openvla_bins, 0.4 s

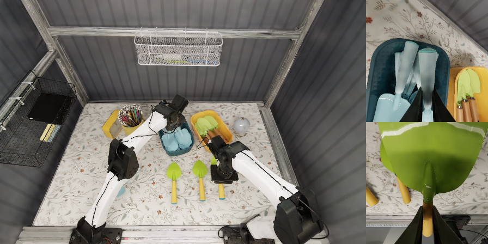R 161 251 811, -1 62 78, 100 1 0, 19. L -40 6 1003, 6 14 99, 87 -49 2, 19. Camera 893, 0 -62 -79

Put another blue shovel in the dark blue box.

128 128 128 128 128 128 0 127 128 128 128 128 128 0
